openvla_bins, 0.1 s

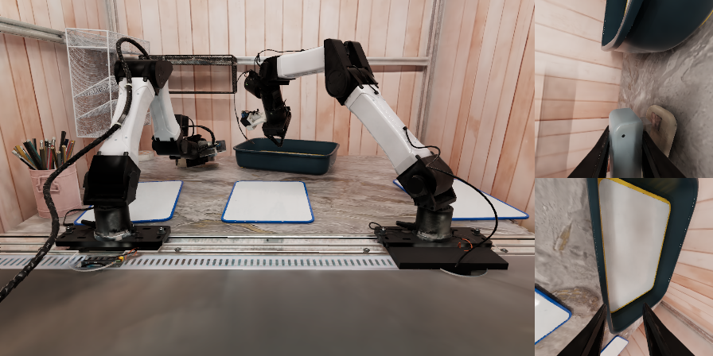R 44 -127 1079, 20 63 75, 27 -77 58, 48. L -212 -87 1198, 37 4 93, 14 99 -9, 36. Camera 314, 0 -96 -29

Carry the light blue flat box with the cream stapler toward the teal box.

128 128 128 128 128 128 131 128 129 129 128 128 128 83
